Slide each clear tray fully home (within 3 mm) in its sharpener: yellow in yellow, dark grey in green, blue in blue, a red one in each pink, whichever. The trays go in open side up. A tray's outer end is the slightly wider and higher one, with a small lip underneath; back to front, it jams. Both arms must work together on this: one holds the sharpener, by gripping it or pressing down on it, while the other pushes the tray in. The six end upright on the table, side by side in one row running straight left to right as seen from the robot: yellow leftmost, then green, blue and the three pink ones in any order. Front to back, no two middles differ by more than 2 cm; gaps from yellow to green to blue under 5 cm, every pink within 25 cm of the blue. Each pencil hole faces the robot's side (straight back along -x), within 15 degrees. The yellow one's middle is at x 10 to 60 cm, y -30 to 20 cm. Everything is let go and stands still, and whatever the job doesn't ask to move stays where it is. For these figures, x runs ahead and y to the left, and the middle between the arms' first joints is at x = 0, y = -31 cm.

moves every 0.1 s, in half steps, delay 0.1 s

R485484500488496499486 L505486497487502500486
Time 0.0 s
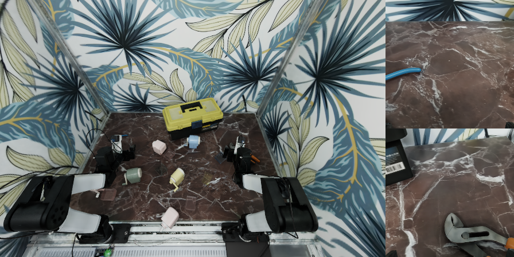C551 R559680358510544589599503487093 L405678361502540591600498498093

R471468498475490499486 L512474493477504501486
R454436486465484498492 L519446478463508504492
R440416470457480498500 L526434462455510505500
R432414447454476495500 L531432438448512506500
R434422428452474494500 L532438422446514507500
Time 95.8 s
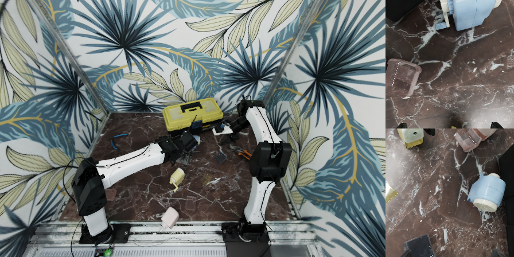C551 R531656356436577493467481593068 L486670339507589545595508470069

L572530463512500487500
L568530462512498487500
L567530457512500487500
L567532455512500487500
L563532456510500488500
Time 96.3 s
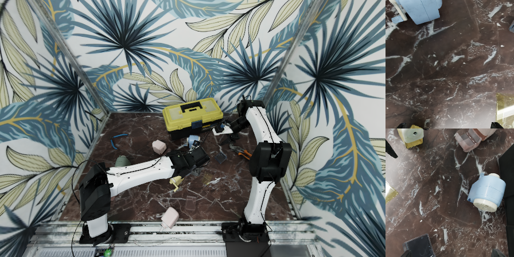C551 R531656356436577493467481593068 L499674329514586549594504465069

L560532453510500488500
L551530455508498488500
L544528459508498488500
L534524468507498490500
L526522476507498492500
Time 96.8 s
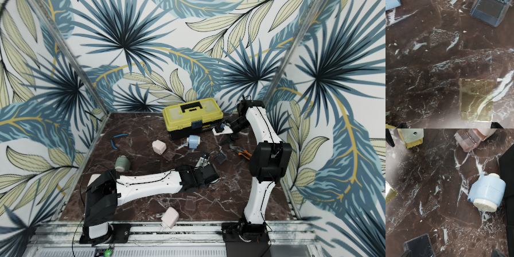C551 R531656356436577493467481593068 L510678318521583551592501461069

L520522481506498495500
L516522482
L513522483503498497500
L511520484
L510520488503498497500
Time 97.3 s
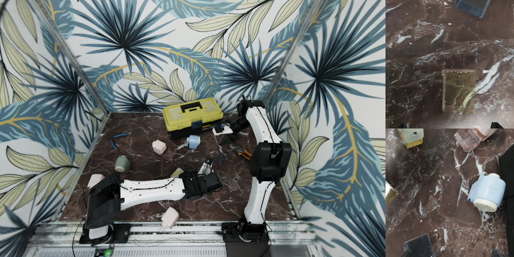C551 R531656356436577493467481593068 L513680313523582552591500459069

L510520488
L508522486502500499500
L507522490
L504518495
L502516501
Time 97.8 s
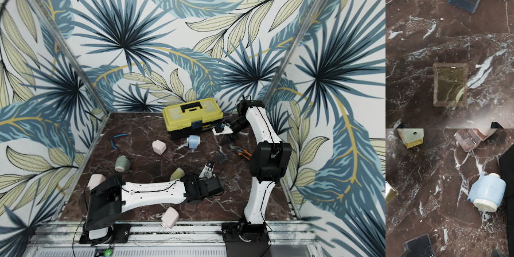C551 R531656356436577493467481593068 L514681311524582552591500458069

L502516501
L500516500
L500516500
L500514500
L502508501
hold
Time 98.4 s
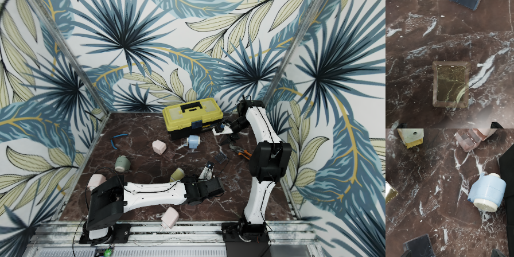C551 R531656356436577493467481593068 L514683311524582552591500459069

hold
hold
hold
hold
L511518514501506498500
L523534528501510496500
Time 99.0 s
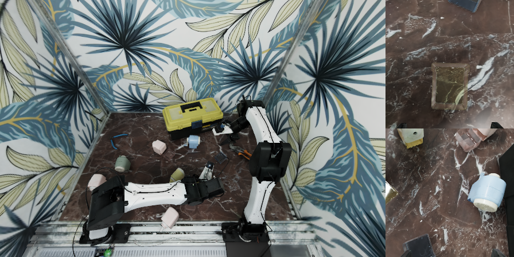C551 R531656356436577493467481593068 L515683311525581553591499459069

L525554541501510498500
L522564546498510499500
L517554542498506499500
L516542532496506499500
L515526521497506497500
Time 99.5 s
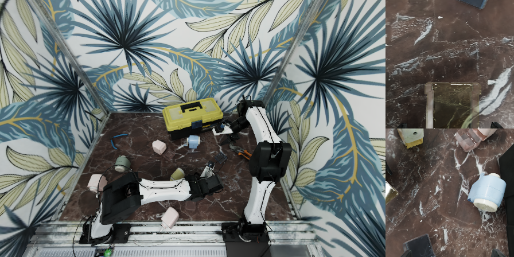C551 R531656356436577493467481593068 L517694317524581554590501457069

L516516515497506497500
L513506512497504495500
L512500510
L510498507
L508498507
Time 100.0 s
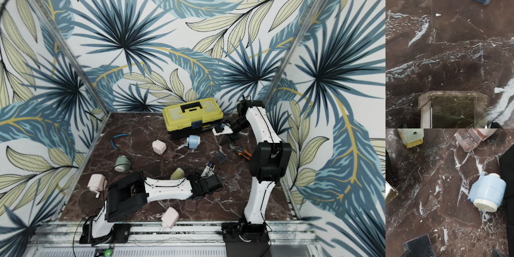C551 R531656356436577493467481593068 L518697319525581554590501457069

L507498506
L507498506
L507498506496504499460
L507498504498502499460
L508498502498502499460
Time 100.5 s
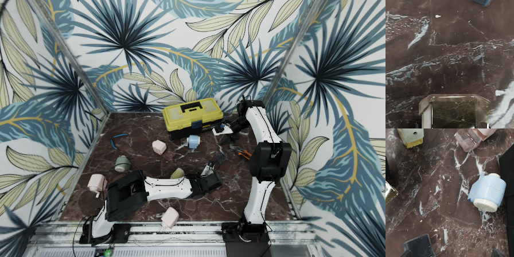C551 R531656356436577493467481593068 L518698320526581552590500456045

L506498500500502500461
L502498499500500500461
L500498500500500500461
L497478503499506502490
L493458508499514504490
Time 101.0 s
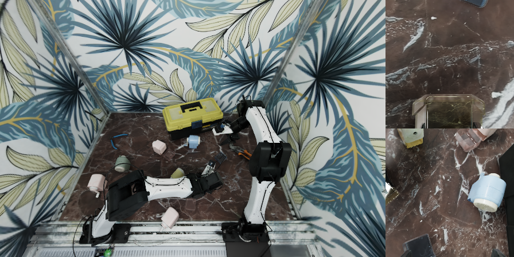C551 R531656356436577493467481593068 L519698320526582551589500455040

L481428515499530504490
L472398519499542504490
L458374521501548498490
L447376518503552497490
L435406508500554500490
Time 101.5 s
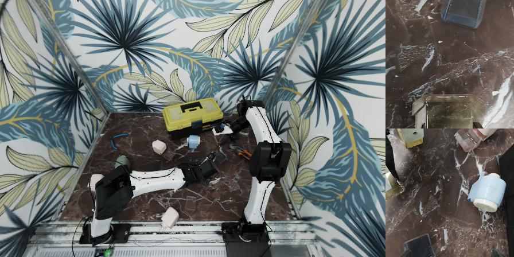C551 R531656356436577493467481593068 L515685325534582546580500440040

L429432500499556504490
L429452494499556504490
L429458487499556504490
L432462484500556500490
L434464483499556498490
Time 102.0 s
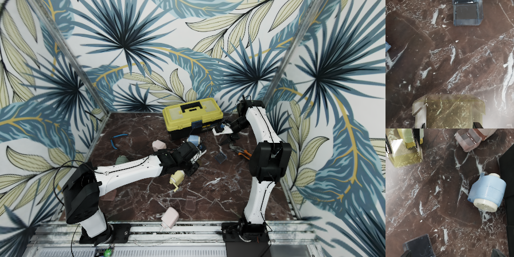C551 R531656356436577493467481593068 L501673330544583535560501420040

L435470479499556498490
L437476475499556498490
L440480472499558498490
L439484467499558498490
L441486466499558498490
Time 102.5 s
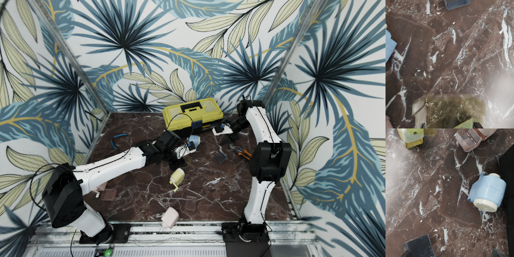C551 R531656356436577493467481593068 L488669332551583521536501407040

L442488464499556496490
L443490460497556495490
L445490461498556493490
L449492460498556493490
L453492461500556492490
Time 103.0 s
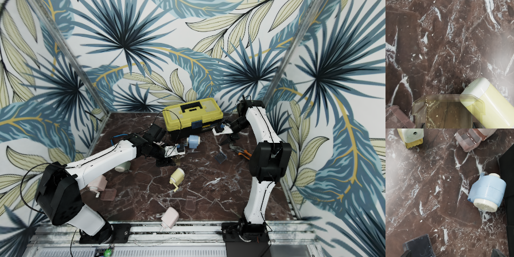C551 R531656356436577493467481593068 L475670331554584505508501400040

L458496465500556492490
L462502468500554492490
L467516471498554491490
L467528469498554491490
L471544471498552491490
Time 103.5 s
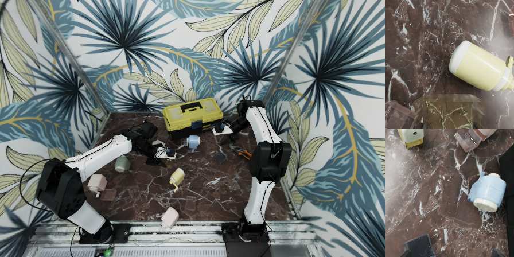C551 R531656356436577493467481593068 L466672330554584492479504402040

L473558471500550492490
L479568465498542491490
L483572458496532493490
L488568455493524494490
L494552458492516493490
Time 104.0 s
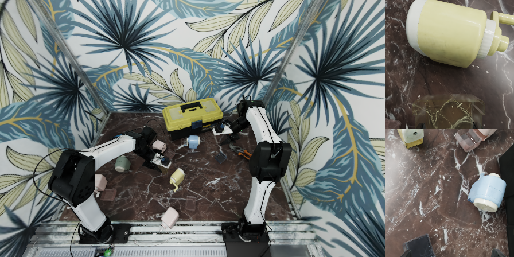C551 R531656356436577493467481593068 L460685328550584480455505411040

L496538463492510493490
L496530463489504495490
L496524463487502496490
L498518466487500496490
L499516468487500496490
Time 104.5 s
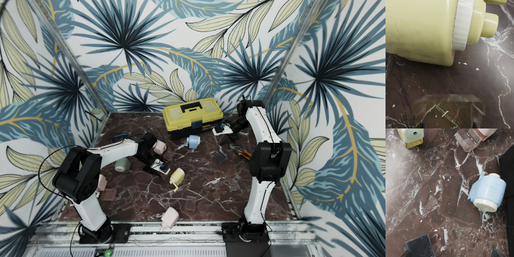C551 R531656356436577493467481593068 L459693324548584476450504413040

L500516471488500497490
L500516473488500497490
L500518473489500495490
L500518473489500495490
L500514473488500497490
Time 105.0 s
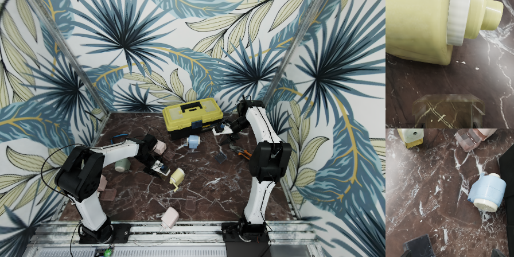C551 R531656356436577493467481593068 L459696324548584476450504414040

L501508475488500497490
L501502475489500495490
L499500475489500495490
L501500475489500495490
L499500475488498497490
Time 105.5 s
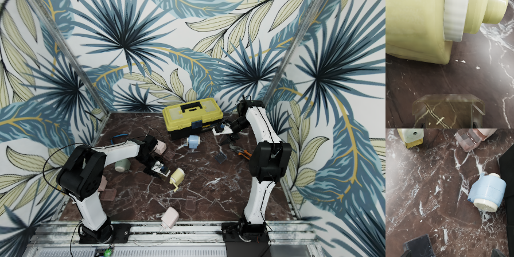C551 R531656356436577493467481593068 L459697324548584475449503414040

L501500477490498497490
L499498481492498498490
L500498487
L498498493
L497498497
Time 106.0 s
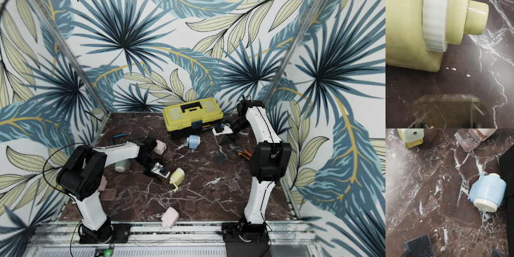C551 R531656356436577493467481593068 L459698321550582472450501414040

L499498498
L498496499
L498498499
hold
hold
hold
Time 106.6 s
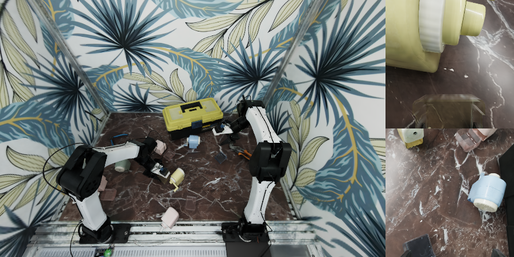C551 R531656356436577493467481593068 L459698320550582471450500413040

hold
hold
hold
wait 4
R474506490498492499500 L500500500500500500525
R446512480494484498500 L500498500500500500525
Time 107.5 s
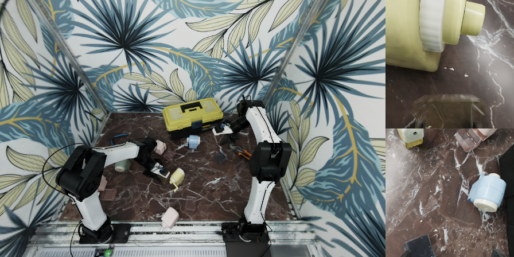C551 R531656356436577493467481593068 L459697321550582472450500413040

R440514478494484498500 L500498500500500500523
R435518472493482496500 L497478495498502501500
R438522471491482495500 L494458492
R432524469491480495500 L493440489495502503500
R452522478492486493500 L495450496
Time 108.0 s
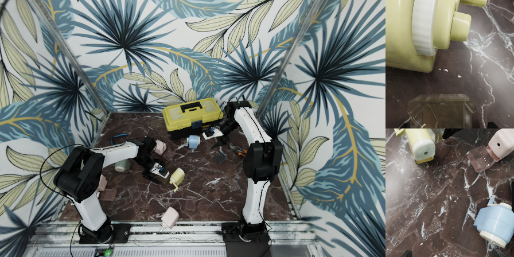C551 R517658351438576482454484588068 L458694319549582470450498413064

R455522474492488493500 L484444489
R457522470494486492500 L473440479493502502500
R444526463492482491500 L462426472493502504500
R455524470494484492500 L472438481
R455528468494484492500 L462450474
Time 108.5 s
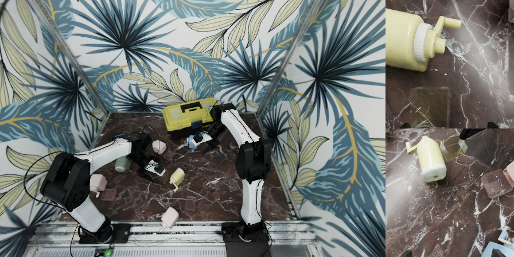C551 R505661344442576470443489581068 L455683317548582469451496413064

R458532467495486490500 L451462467
R448534457495482490500 L437460460499502502500
R460530467497486491500 L452474465
R462534468498486491500 L453480455
R464538466498486491500 L449484447493504502500
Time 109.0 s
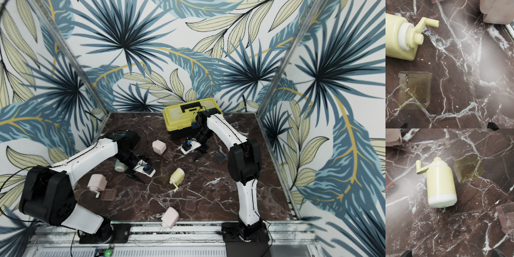C551 R493666335449576460432493573068 L446674312549583471452498412064

R456544458498482491500 L437482438491500502500
R460544459497482491500 L440480434493500502500
R472540467497486491500 L452482436494502500500
R489534480498492491500 L461490442491504502500
R498528487498496491500 L469494451492504500500
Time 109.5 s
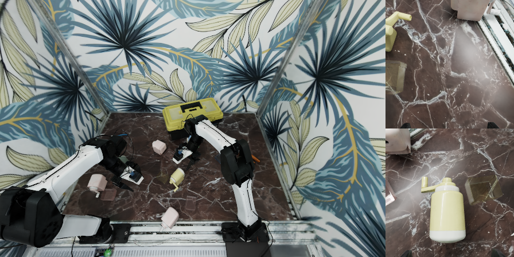C551 R485672327456576452424497565068 L436669302549583472455497411064

R497524489500496492500 L473496459492502500500
R498518493500498494500 L482498470494504500500
R501514496500500494500 L485498473494502500500
R504512501500500494500 L488500476
R506510502502500494500 L487502475496498501500
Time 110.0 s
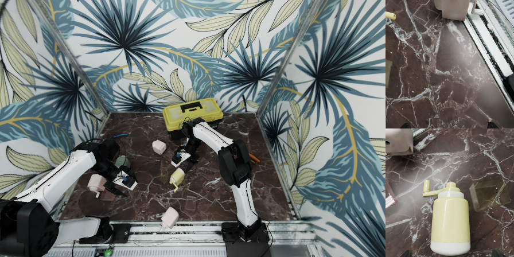C551 R484674324458576450422498563068 L432668297549582472455496411064

R506510502 L487500475
R506508502 L486500477496498499500
R504506501 L486502477
R502504501 L491502481
L496502486
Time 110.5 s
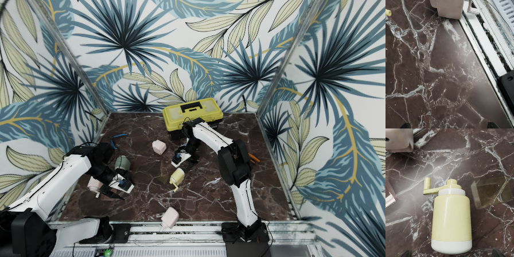C551 R484675325459577451422499563068 L429668294550583474458496409064

L497502489
L498502491
L498502491
L498502491
L498502493
